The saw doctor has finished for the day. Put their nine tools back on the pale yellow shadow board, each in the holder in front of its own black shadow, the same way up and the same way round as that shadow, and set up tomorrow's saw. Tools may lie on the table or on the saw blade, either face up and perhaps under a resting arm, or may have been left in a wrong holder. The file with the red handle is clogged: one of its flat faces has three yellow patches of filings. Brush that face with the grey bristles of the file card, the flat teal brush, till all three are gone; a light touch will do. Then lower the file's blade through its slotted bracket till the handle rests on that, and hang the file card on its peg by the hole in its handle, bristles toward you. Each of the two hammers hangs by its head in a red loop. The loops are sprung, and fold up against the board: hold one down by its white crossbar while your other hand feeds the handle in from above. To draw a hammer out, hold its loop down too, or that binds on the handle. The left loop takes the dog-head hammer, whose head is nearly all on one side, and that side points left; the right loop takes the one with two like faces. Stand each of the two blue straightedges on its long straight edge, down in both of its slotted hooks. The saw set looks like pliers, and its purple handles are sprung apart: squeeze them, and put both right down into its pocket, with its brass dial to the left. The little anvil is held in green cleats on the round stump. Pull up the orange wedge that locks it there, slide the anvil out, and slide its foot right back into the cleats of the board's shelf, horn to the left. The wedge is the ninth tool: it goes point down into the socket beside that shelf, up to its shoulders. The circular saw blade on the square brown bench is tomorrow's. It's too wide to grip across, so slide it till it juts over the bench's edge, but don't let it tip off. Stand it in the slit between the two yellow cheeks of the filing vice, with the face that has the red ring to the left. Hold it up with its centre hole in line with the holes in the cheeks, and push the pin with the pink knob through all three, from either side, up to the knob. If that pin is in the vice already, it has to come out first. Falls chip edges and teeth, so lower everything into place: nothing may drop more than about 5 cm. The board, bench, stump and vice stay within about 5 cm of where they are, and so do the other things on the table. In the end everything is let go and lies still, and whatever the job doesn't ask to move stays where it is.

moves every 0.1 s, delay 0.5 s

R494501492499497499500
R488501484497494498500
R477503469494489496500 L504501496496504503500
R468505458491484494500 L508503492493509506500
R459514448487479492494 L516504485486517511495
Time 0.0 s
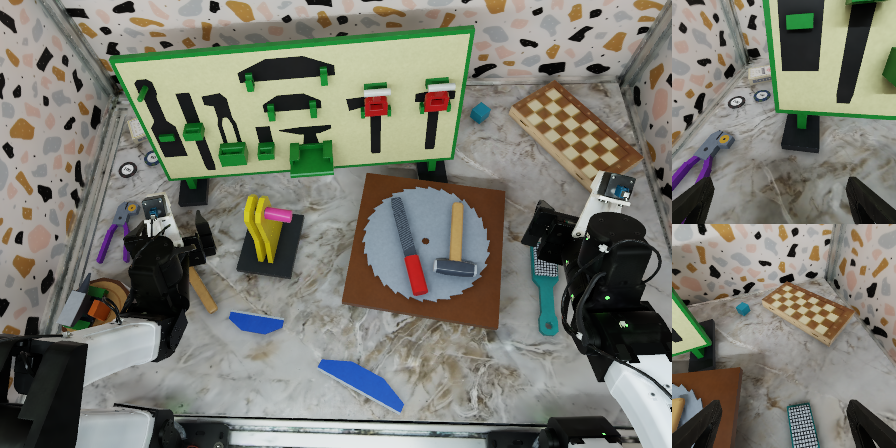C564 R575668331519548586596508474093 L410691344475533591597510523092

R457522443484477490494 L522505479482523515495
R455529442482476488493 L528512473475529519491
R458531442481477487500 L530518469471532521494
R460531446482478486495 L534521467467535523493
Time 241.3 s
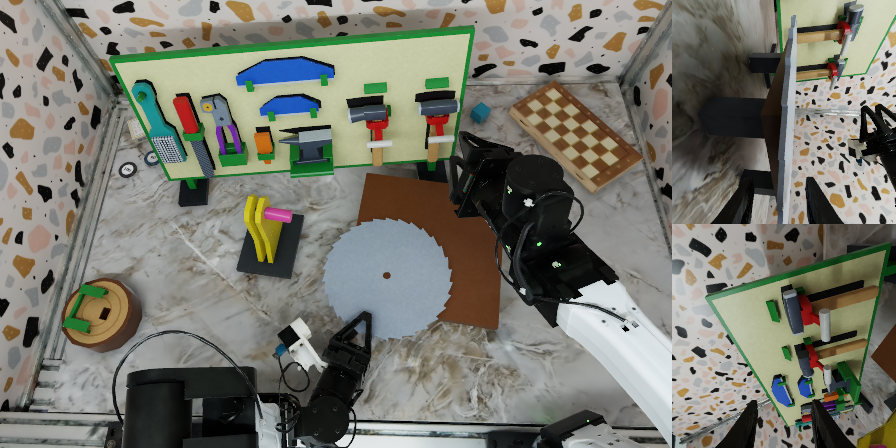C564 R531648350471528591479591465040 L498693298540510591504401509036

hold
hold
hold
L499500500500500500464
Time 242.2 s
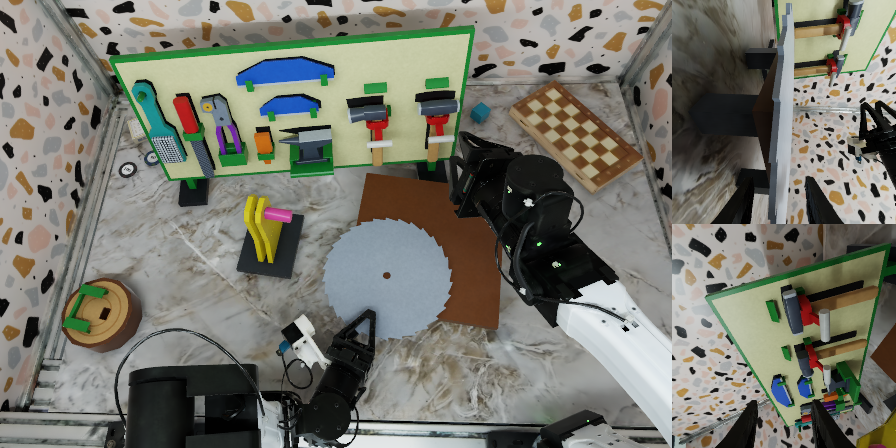C564 R531648349471529591479591465040 L499692299542509590504400509025

L497499499498500504497
L497490499499500503497
L497483500
L498478499
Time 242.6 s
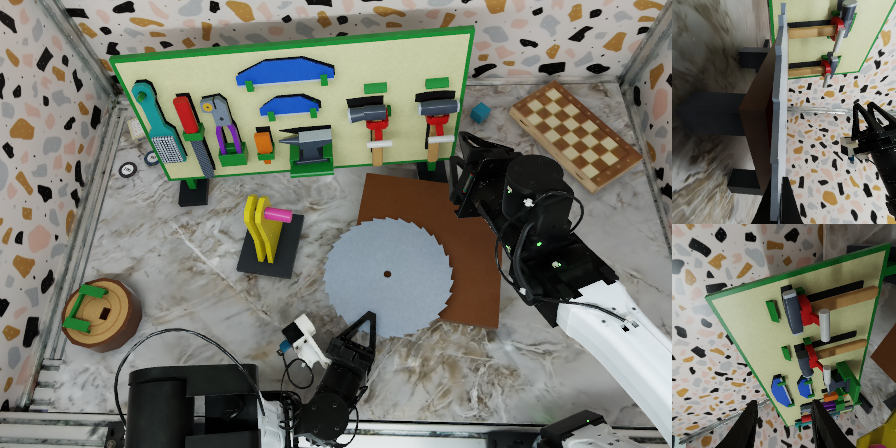C564 R531648349471529591479591465040 L500691299541507591501400507003

L499473499
L499470499
L500467499
L502462500501499495498
L504456500502499493498
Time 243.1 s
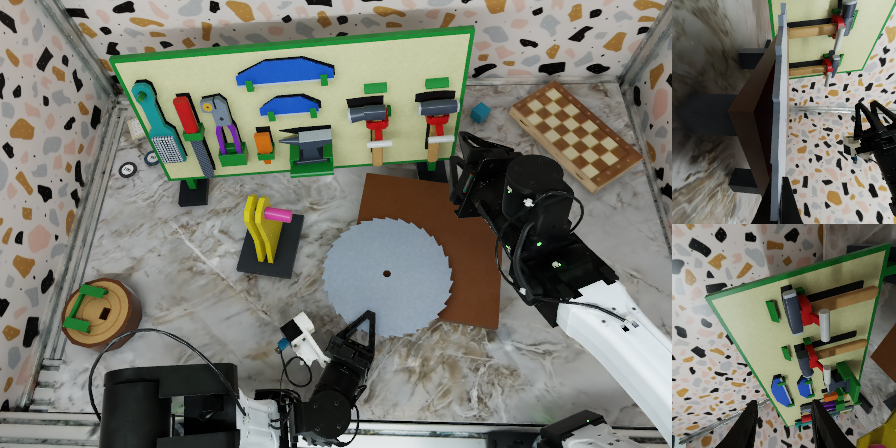C564 R531648349471529591479591465040 L499688299542511590505401509002

L506451501502499491498
L507455501503499489498
L507462501503499488498
L506468502503498487498
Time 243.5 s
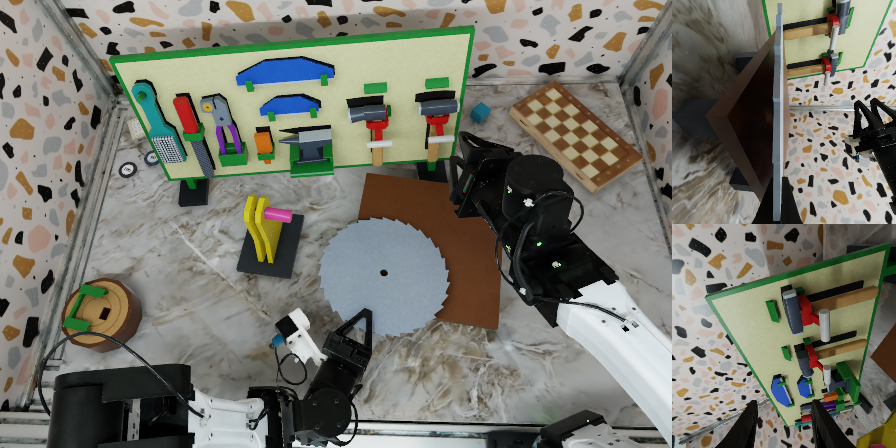C564 R531648349471529591479591465040 L498685299541514590512401510002

L507469502503498487498
L507467502504498485498
L508465502504498485498
L507467502504498485498
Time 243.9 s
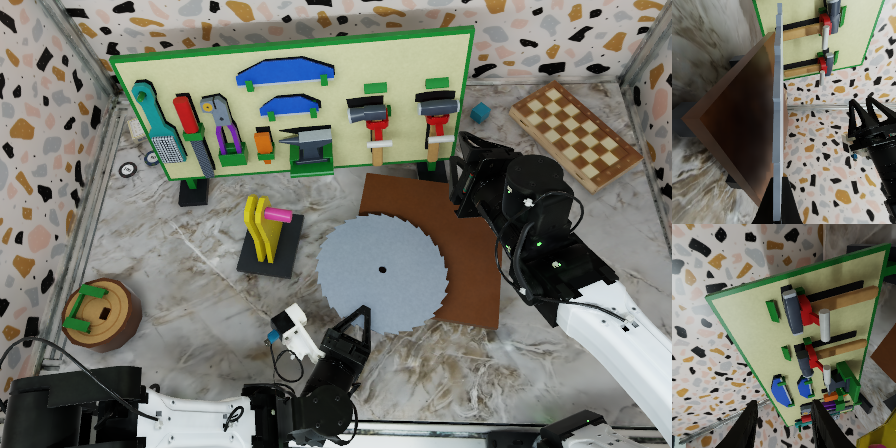C564 R531648349471529591479591465040 L497680298541517590516402511002

L505471501504498487498
L502478501503498490498
L500486500502499493498
L500492500501500496498
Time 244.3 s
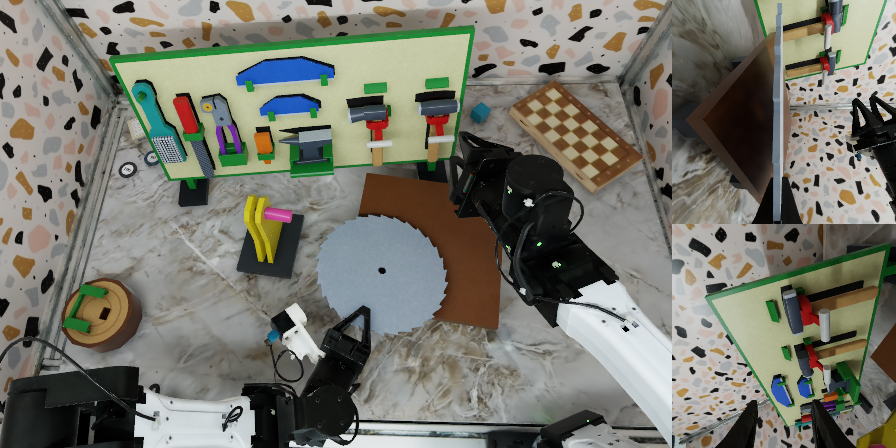C564 R531648349471529591479591465040 L497681298541518589517402511002

L501496499
hold
hold
L501502500
